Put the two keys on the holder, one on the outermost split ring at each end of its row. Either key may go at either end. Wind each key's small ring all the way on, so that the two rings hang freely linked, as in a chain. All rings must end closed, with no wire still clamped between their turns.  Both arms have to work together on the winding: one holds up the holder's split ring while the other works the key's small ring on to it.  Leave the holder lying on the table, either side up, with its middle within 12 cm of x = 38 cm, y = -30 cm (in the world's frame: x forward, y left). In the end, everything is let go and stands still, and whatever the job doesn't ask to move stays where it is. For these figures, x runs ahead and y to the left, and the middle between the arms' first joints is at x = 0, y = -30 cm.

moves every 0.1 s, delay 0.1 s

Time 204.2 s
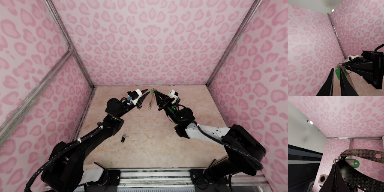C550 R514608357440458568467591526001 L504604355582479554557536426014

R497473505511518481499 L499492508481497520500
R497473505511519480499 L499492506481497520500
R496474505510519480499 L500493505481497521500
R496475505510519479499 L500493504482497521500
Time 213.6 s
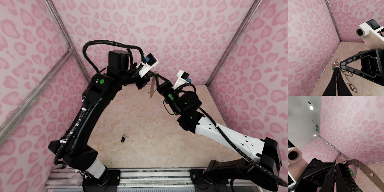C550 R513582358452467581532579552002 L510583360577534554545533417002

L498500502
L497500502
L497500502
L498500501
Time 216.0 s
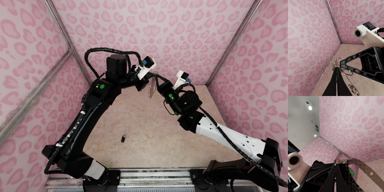C550 R513583358450468581526583549002 L509585360579526555546533418002

R504499502497499508499 L502495502503504495500
R504499501498500506499 L502495501502503496500
R504500501499500505499 L501495501501502497500
R503500501499500504499 L500495500501502497500
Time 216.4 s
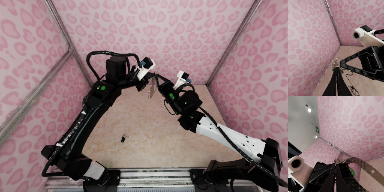C550 R513583359450468581523585548002 L509584360581523554546533418002

R503500501499501503499 L500495500
R503501501 L500497500
R502502502 L500498501
R502503502
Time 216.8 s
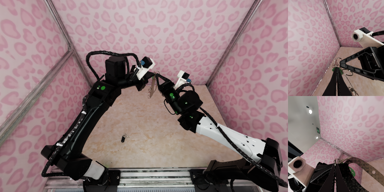C550 R514582358451467580520585548002 L510584360582521553545533417002

R502503502
R501504502
R501504502
R501504501
R501504501
R500504501
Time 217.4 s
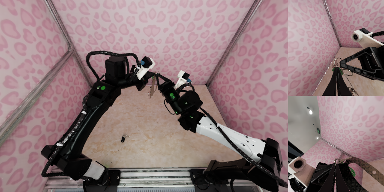C550 R514582358451466580520585548002 L510583360582521553545533417002

R500503501
R500503501
R500503502504497498499
R501503504508493497499
R500502504512489496499
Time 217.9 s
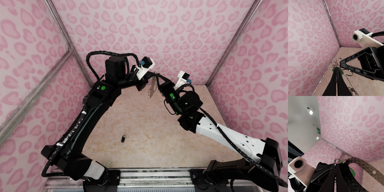C550 R514582358449464579519584550002 L510584360583521552544532416002

R498501504515487494499 L499499502
R496501505516486494499 L498499502
R496500505518486494499 L498499502
R495500506518486495499 L498500502
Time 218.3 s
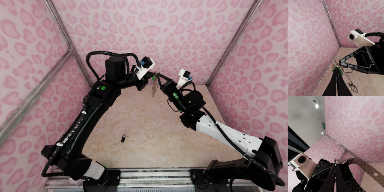C550 R515582359437457565514576564002 L510583360582520553545533417002

R496501505519486495499
R496501503514490496499
R496500501510493497499
R496499501506496498499
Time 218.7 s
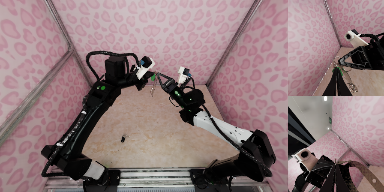C550 R515582360431452555510569572002 L509583360582521553545533417002

R496499501505497498499
R497499502504497499499
R497499502504498499499
R497499502504498499499
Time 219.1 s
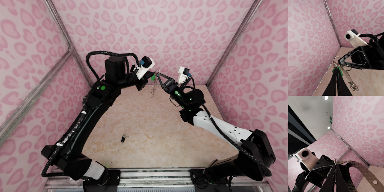C550 R515583360431452555510568572002 L509583360582521553545533417002

R497499502504498499499
R497498502504498499499
R497498502
R498498501
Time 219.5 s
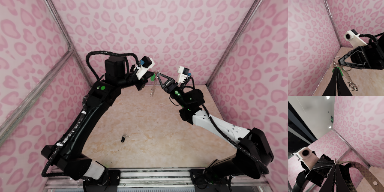C550 R514583361430451552509566575002 L509583361582521554546533418002

L502501498
L502501497
L502500497
L502501497
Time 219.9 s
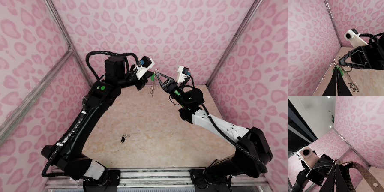C550 R514582360429451551509565575002 L509583361581521554546533418002

L502501497
L502501497
L502500497
L502500497
L502500497
L502501497
L502500497
L502500498
L502500498
L502500498
L502501498
L502501498
L502501498
R501502500496498502499 L501501499502502499500
R502503500494496504499 L501502499504504497500
R503504500490494507499 L501502499507506495500
R503505500488492508499 L501502499508507494500
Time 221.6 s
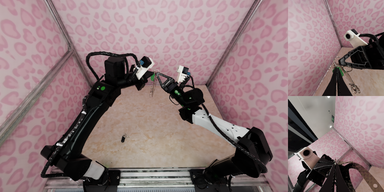C550 R514582360429451550506567574002 L509583361582518554546535418002

R504505500487492509499 L501501499509508494500
R503505500487492509499 L501500500509508493500
R503506501486491510499 L501500500509508493500
R503507501486491510499 L501500500509508493500
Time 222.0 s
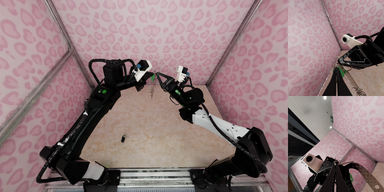C550 R514582361429451550495575566002 L509584361586509550543539418002

R502507501489493508499 L500500500507506495500
R502507500493496505499 L500500499504504497500
R502507500495498503499 L500500498502502498500
R502507500497499502499
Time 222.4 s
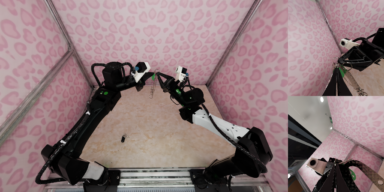C550 R514582361429450550488579561002 L509583361588503547541541419002

R501508501497499502499
R501508501497499501499 L499502499
R501508501 L499502499
R501507501
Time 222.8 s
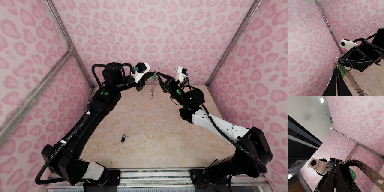C550 R515583360429450550487579559002 L509584361589502546541541419002

R501504501
R501502501 L499498499
R501501501 L499497499
R501501501 L499497499
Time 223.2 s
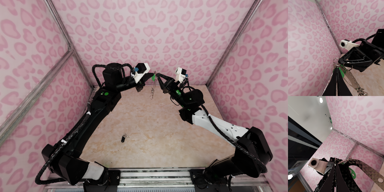C550 R515583360429450550486580559002 L509584361589503545541541418002

R501501502 L499497499
R501501501 L499497499
R500501501 L499497499
L499498500
L500498500
hold
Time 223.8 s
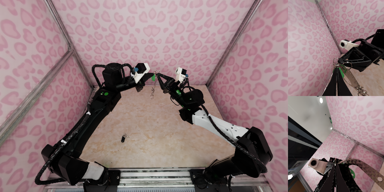C550 R515583361429451551486580559002 L509584361589502545541541418002

L499498500
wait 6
R499502501496498502499 L500499500504502497500
R499502502493496505499 L500500501507505495500
R499502502490493507499 L500499501510507493500
R499501501488492509499 L500498501512508492500
R499501501487491510499 L501498501513509491500
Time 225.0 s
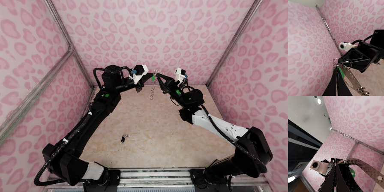C550 R514584361429451551481583552002 L509585360591495541539544419002

R499501502487491511499 L502498502513509491500
R499501502486491511499 L503498503513509491500
R499502503486491512499 L503499503513509491500
R499502502490494509499 L503499502510507493500
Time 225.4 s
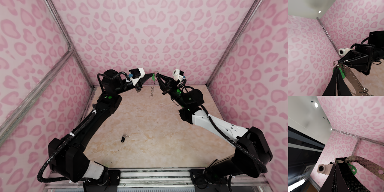C550 R514584361429451551468587539002 L509584361593481531537551422002

R499502502493496506499 L502500502506505496500
R499502502496498504499 L502501502503503498500
R499503503497499503499 L502502503
R499505504497500502499 L502504504
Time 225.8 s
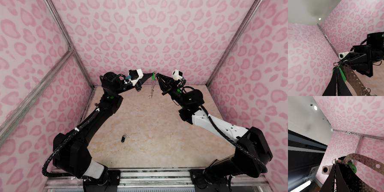C550 R514583360429450550464586536002 L509583360593478528536552423002

R499506505497500501499 L502505505
R499506505 L501505505
R499506505 L501505504
R498505504 L501504503
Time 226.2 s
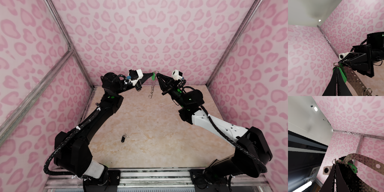C550 R514583361430450551463586534002 L509583361593477527536554423002

R499504502 L501503502
R499502501 L501502501
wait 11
R499500499498498502499 L501500500503502498500
R499501499495496504499 L501501500506505495500
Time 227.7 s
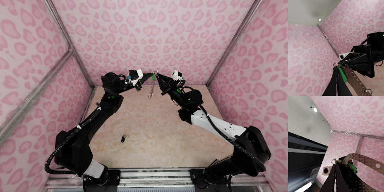C550 R514584361430450552463587534002 L509584361593477527536553423002

R499501499492494506499 L501501500509507493500
R499501498491493507499 L500501498512508492500
R497500496490492508499 L499500497513509492500
R497499495490491508499 L498498495513509491500
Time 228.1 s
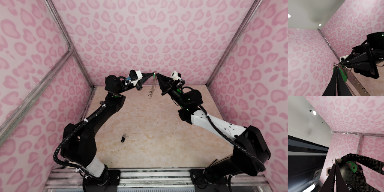C550 R515585362431451553458587525002 L510585363593468519535556425001

R497498495490491508499 L498496493514509491500
R498496496490491509499 L498493492515509491500
R498495495494493507499 L498491491512507494500
R498496495496495505499 L497491490508505496500
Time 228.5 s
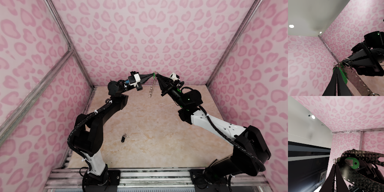C550 R515586363431452554451586514002 L510587364591459509534561429001

R498496495499496503499 L497491490505503498500
R498496495500497502499 L499493493503502499500
R498496496 L499494495503501499500
R498497496 L499495496
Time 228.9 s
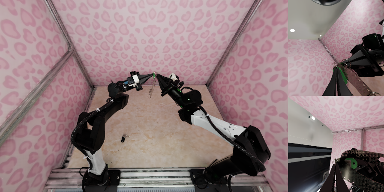C550 R515585362431451553449585512002 L509586362590458506534562429001

R499497497 L499496497
R499498498 L499496498
R499499499 L499497499
L499498500
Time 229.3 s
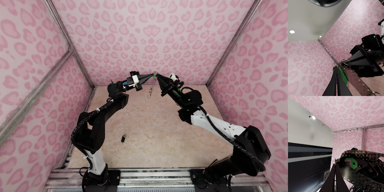C550 R514585361431450552448584512002 L509585362590457505533563430001

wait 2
R499500499
R499500498
R499501498498500500499
R500501497498499501499
R500501498
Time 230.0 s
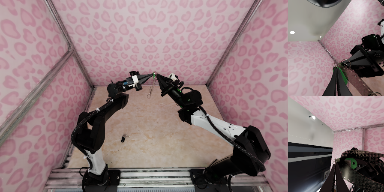C550 R514585361431450552447584511002 L509585362590457504534564431001

R501501498
R501501498
hold
hold
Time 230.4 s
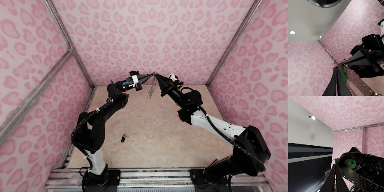C550 R514585361431450552447584510002 L509585362590457504533564431001

hold
hold
hold
hold
hold
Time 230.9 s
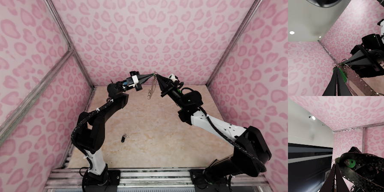C550 R514585361431450552447584510002 L509585361590458504533564431001

L500499501499499500514
L500499502499499500512
L500500501499499500507
R500494498
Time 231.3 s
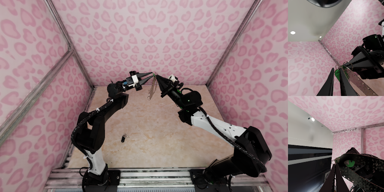C550 R514587361431452554447585508002 L509585362590457505534564431013

R500493497
R500493497
R500493497 L499502500
R500493497 L498502500
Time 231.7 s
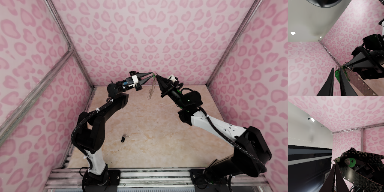C550 R514587362431452554447585508001 L509585362590457505534564432013

R501493497 L495503500
R501493498 L493505499
R501493498 L493505499
R501494498 L494505499
R502493499 L496504497
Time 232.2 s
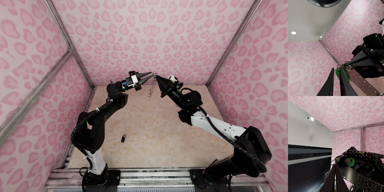C550 R514587361430452552448585508001 L507585363590457506535564432013

R502494500 L498504496
R502495500 L499504496
R502498500 L499504496
L499502496
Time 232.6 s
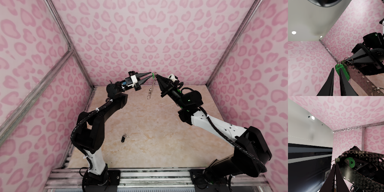C550 R514585360430450551447584509001 L507586363590457506535563431013

R501501502 L499501497
L499500497
R500501502
R500501502 L501502499
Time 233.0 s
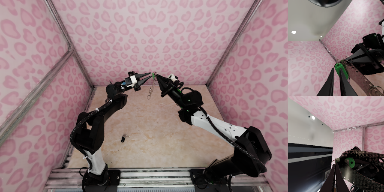C550 R514585360430450551447584510001 L507585362590457506535563431013

R501501502 L501502499
R501501502 L501502499
hold
hold
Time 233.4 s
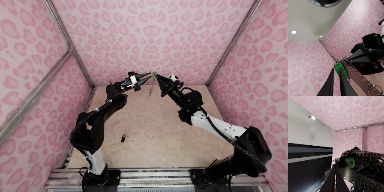C550 R514585360431450552447584510001 L507586362590457506535563431013

hold
hold
hold
hold
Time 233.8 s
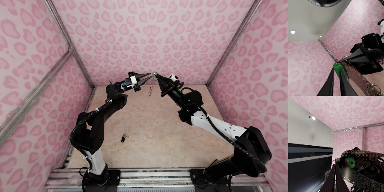C550 R514585360431450552447584510002 L507586362590457505534564431013

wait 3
L489506500494497504518
L477512500488493508517
R500508500502499492499 L470518497484490511509
R501516500504497485499 L471521495484489512500
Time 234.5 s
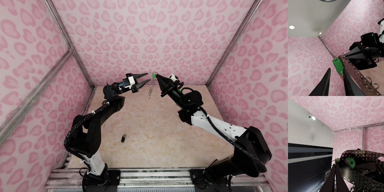C550 R514586361429451551448585510001 L499588359592465516535558426030

R501521498506495479499 L478530494482490513500
R502523496507494476499 L482540496479490514500
R500523492508492474499 L484545497477489515500
R499521488509491474499 L484547496477489515500
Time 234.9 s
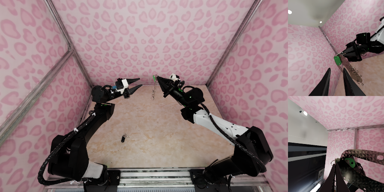C550 R515593363420464549465593511001 L493594355593478529537549421030

R499519487510491474499 L484547495478488515500
R499518487511491474499 L483549496477487515500
R500518487511491474499 L482551496476487515500
R501519488511491474499 L482552494476487515500
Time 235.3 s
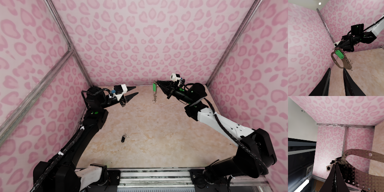C550 R516599362411482541487598515001 L487603350591497542540539417030

R502521488510491474499 L481553492476487516500
R503522489509491474499 L482553490476487516500
R503524488509490473499 L481552489477487516500
R503525488508490473499 L481550489478488516500
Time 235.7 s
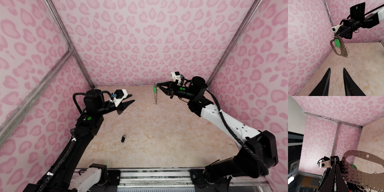C550 R516604362406501535509597524001 L482616346583520552546526415030

R503529489508491473499 L481549488478488516500
R503535491506491473499 L481547488478488516500
R503541493504491473499 L482545487479488516500
R503544494502491472499 L482542487480489516500
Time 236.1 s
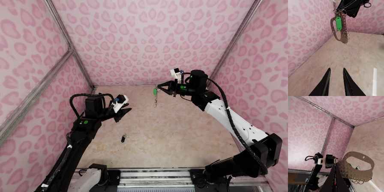C550 R517606361407519531530588536002 L476630341572543554555513417030

R504545493502492472499 L483540487481489516500
R504542492503492472499 L484540488481489515500
R505541492503492472499 L485539489481489515500
R503540491503491472499 L485539490481489515500
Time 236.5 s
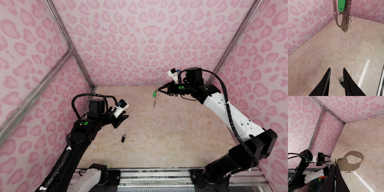C550 R519614362414541529550576542002 L471642336558563551562506422030

R502540489503491472499 L486542491480488515500
R503540488502491473499 L486544492479488514500
R504538488502491473499 L487546493478487514500
R504537490502492473499 L487547493478487514500
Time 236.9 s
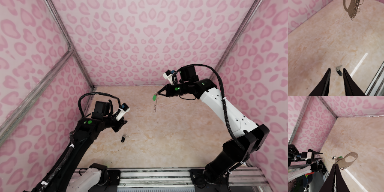C550 R519622361425560527564558550002 L467653333543579543570501428030

R504536490503492473499 L489548494478487515500
R504536490503492473499 L489548495479487515500
R505535491503492473499 L490547495479487515500
R505534492503493473499 L489547495479486515500
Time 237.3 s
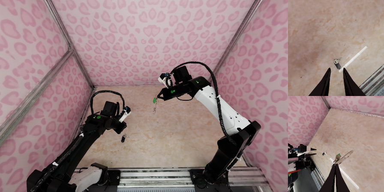C550 R519630361442576528574534558002 L465668331525593527579497438030

R505527492500495480499 L492533496485490511500
R506526492500495481499 L493529496486491510500
R506524493500495482499 L494526497488492509500
R504523493500495483499 L495528496486492509500
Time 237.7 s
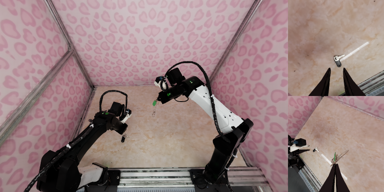C550 R520635361454583530576520562002 L463676330515597517584497445030

R502520492498496487499 L497520498490494507500
R503519492498497488499 L497516499492495506500
R503517493498497490499 L498513500493496505500
R502516493498497490499 L499514500492496506500
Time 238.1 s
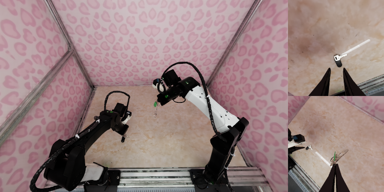C550 R520638360463587532577510564002 L461681329509599509587497451030

R501516492497496491499 L499513500492497505500
R501516492497497491499 L500511500493497505500
R501516492497497491499 L499510500494497505500
R501515492497497492499 L499511499493497505500
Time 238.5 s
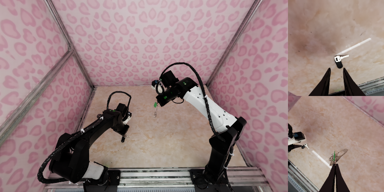C550 R520639360468589533576504565002 L461685329505600505589498454030

R500515492496497493499 L499510499494498504500
R501513492496498494499 L500507500495499503500
R501512492495498495499 L500504500496500503500
R500511492495498496499 L501503500497500502500
